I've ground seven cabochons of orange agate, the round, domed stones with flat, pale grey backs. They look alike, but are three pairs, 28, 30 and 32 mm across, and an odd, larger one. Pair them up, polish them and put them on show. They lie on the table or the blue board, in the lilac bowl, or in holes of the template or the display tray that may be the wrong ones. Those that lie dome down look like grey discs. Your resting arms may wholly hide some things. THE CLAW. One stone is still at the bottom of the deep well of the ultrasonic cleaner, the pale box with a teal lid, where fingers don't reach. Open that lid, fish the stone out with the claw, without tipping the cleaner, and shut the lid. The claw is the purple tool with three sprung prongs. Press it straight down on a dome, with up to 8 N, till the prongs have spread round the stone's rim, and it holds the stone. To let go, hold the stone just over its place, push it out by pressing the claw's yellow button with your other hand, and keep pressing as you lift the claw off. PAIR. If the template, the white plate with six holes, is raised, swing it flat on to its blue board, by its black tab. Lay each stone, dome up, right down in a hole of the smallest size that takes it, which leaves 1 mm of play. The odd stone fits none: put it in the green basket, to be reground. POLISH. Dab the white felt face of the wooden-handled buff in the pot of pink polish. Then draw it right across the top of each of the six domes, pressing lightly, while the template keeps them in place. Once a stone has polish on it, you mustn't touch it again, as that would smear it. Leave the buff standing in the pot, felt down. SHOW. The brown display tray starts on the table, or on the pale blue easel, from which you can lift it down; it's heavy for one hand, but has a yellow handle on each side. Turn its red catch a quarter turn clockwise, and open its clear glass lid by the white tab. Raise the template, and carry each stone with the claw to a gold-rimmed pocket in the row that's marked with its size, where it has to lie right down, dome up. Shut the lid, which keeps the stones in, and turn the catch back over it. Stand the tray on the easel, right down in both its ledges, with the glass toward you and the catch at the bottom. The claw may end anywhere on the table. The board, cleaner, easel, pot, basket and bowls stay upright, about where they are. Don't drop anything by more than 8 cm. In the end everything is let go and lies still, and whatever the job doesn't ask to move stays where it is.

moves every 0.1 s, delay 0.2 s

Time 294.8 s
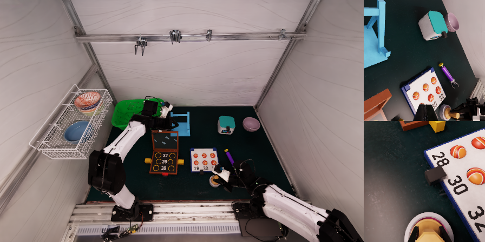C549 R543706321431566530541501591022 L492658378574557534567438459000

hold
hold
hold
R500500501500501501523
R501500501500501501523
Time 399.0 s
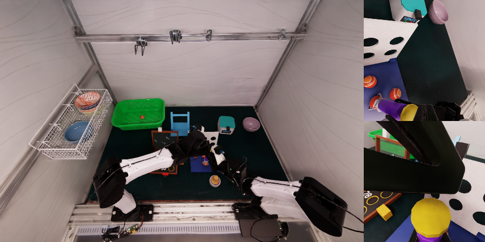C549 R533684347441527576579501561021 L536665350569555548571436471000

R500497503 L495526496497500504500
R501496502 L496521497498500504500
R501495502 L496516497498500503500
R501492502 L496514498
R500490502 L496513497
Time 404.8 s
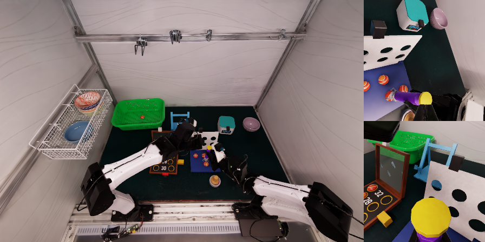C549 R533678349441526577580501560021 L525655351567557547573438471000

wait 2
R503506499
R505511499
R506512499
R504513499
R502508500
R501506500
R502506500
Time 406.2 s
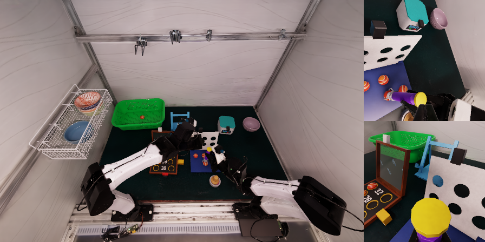C549 R533682348440523577579501561021 L525655351567557547573438471000

R505516497497501496490
R505515497496501496490
R505515498496501496490
R506516498496502496490
R505516498496501495490
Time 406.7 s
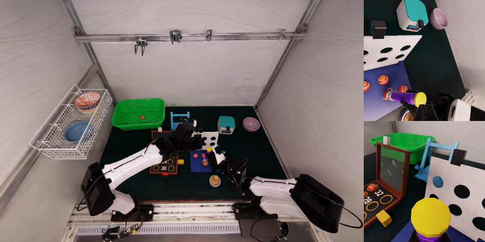C549 R533682348440522577579502561021 L525655351567557547573438471000

R505515498496501496490
R504513498496501496490
R503510498497501497490
R503510498497501497490
R504509499498501497490
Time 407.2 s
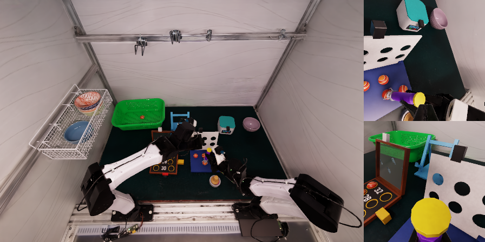C549 R533683348440524577579501561021 L525655351567557547573438472000

R503508499498501497490
R502505500
R501502500
R501502501
R501502500
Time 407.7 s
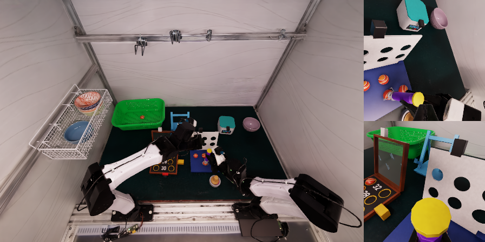C549 R534685348441526577579501561021 L525655351567557547573438472000

R501502501
R501502501
hold
R499490503502500502490
R497479505505500505490
R496478505504500505490
R495477504504500504490
R495471504504499504490
R496465502503499504490
R495460500503499504490
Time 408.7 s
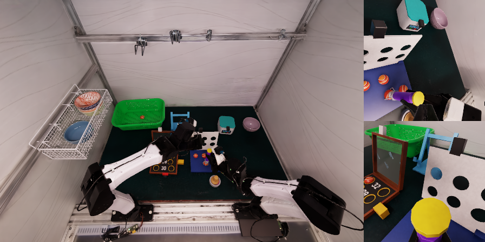C549 R534685348442528577580500560021 L525655351567557547573438472000

R494454500504498505490
R492457502506498507490
R491463503507498508490
R491467504507498508490
R490464505509498510490
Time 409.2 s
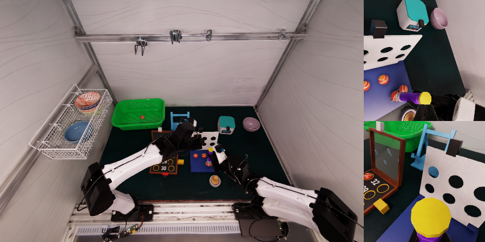C549 R536682347445535576580499559021 L525655351567557547573438472000

R488460506510498511490
R487456507511498513490
R488457507511498512490
R489463505510498511490
R492473503508498509490
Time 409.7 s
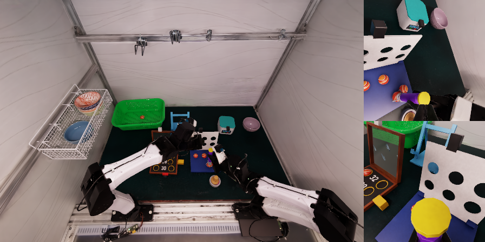C549 R536680347445535576581499559021 L525655351567557547573438472000

R494483502505498506490
R496489501504499504490
R497493500502499503490
R498496500
hold
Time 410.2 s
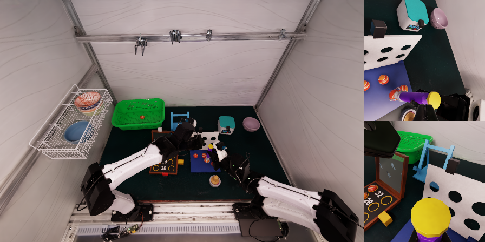C549 R534674348442526577580501560021 L525655351567557547573438472000

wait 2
R500502500
R500502500
R500502500
R500502500
R500502500
R500502500
hold
R500502500 L488502510
L477503520
L467504528
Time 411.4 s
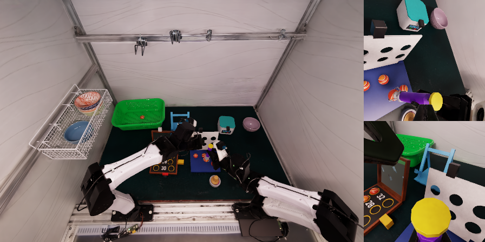C549 R534673348441525577580501560021 L525655351567557547573437472000

L473504520
R486497499 L475506515501504501500
R472492498 L474507515500505501500
R462488498 L468508520500504502500
R463486502501504502490 L468509521500504502500
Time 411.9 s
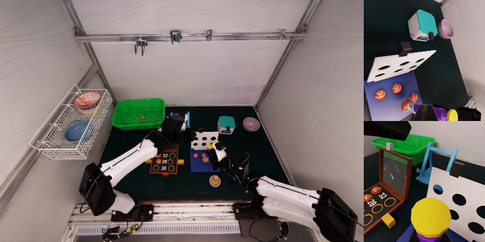C549 R530674347440527575578501562021 L514655361566556550573436474000

R466488504502506502490 L473510517500505502500
R467490505502507502490 L477509516500506502500
R466492505502507502490 L480507515500506501500
R465491505502507503490 L482503514501505501500
R465492504502507503490 L484502513501505500500
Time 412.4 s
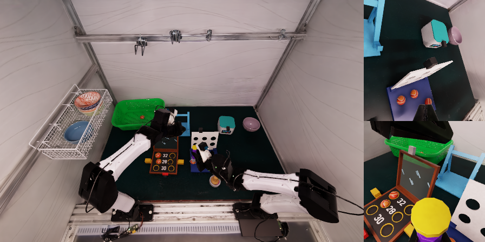C549 R510671344437528573576500565021 L500658372565557550574437476000

R465494504502506503490 L487501510501505500500
R465495504502506502490 L489502509501505500500
R465497504501506502490 L490502508501504500500
R464498503501506502490 L493502506501504501500
R464500503501505501490 L494502504500503501500
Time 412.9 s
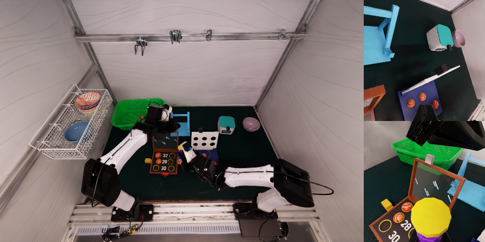C549 R493670343438527573576501564021 L494658377566557549573437475000

R465502503501505501490 L496501503500503500500
R465504503501505500490 L497501501
R465507502500505499490 L498502501
R472508502500505499490
R473513502500505498490
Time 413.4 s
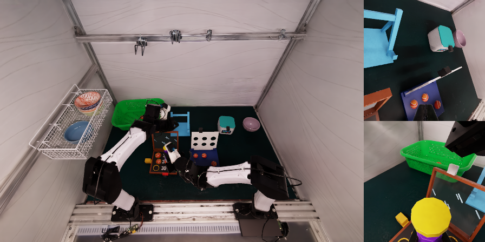C549 R475670343438525574577502564021 L492658379566557548573437474000

R473517502500505497490
R478521502500504497490 L488503490501500501500
R486523500500504496490 L477504480500497501500
R493523501500504496490 L469505470500494500500
R497519502500504498490 L466502465501494500500
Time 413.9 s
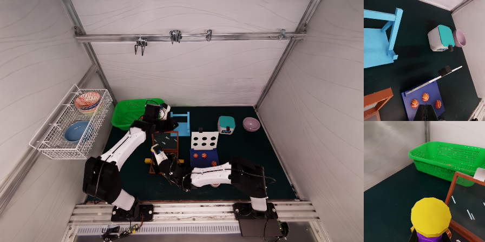C549 R460674341438524574577503564021 L490659378566558548574437475000

R499517502500504499490 L467500465502494500500
R502515501501504499490 L468504467500495500500
R502512501501504500490 L468508465499496500500
R503510502501504500490 L468510464498496500500
R504509503501504500490 L469510464498497501500
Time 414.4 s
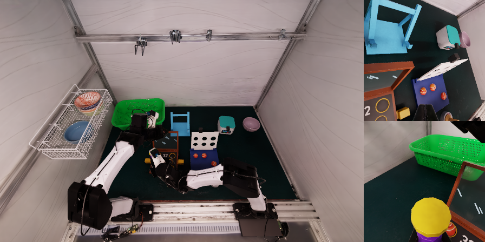C549 R458679340439526575578502563021 L477658367562556555575438480000

R504508504501504499490 L471510463498497501500
R505507503501503499490 L471511462498497500500
R505508503501503498490 L477513466
R505507503501503499490 L479513468497499500500
R505508503500503498490 L483513470497500500500
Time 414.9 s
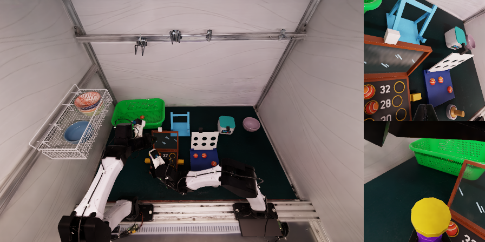C549 R458680340439525575578502563021 L463659355556556561577438486000

R505508503500503498490 L485513472497500500500
R505508502500503498490 L491514473497500500500
R504507502 L496515476497500499500
R503505501 L498516478497500499500
R502504500 L503514484497500499500
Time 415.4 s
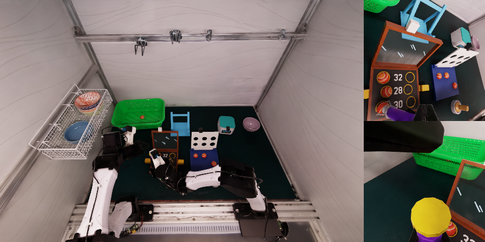C549 R458681341441525577579502561021 L455661346553557564578438490000

R502503500 L507513490
R501503500 L510513493
R501503499 L510513495
R501502499 L506510497
L504508499
